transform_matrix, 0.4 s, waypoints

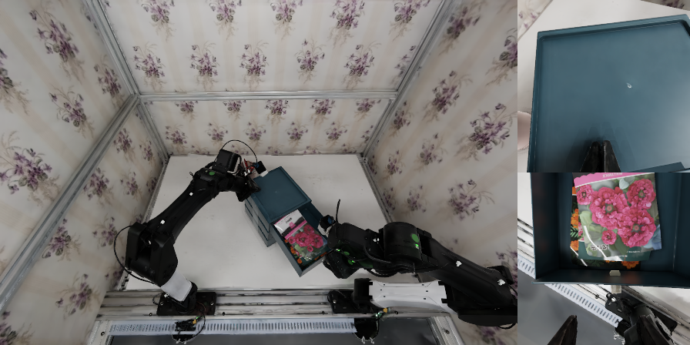R 71 -165 258, 25 23 -94, 51 -86 -7, 47. L 341 52 233, 27 -69 -67, -93 -36 -1, 0. Camera -133 49 889, 65 0 -76, -1 -100 0
right matrix: 0.826 0.507 0.246 0.071 0.459 -0.859 0.227 -0.165 0.326 -0.074 -0.942 0.258; gripper: 0.047
left matrix: 0.235 -0.933 0.273 0.341 -0.628 -0.360 -0.690 0.052 0.742 -0.009 -0.670 0.233; gripper: 0.000

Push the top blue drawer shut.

right matrix: 0.845 0.492 0.209 0.065 0.490 -0.869 0.069 -0.171 0.215 0.044 -0.976 0.213; gripper: 0.048
left matrix: 0.275 -0.927 0.255 0.339 -0.651 -0.374 -0.660 0.057 0.708 0.015 -0.706 0.219
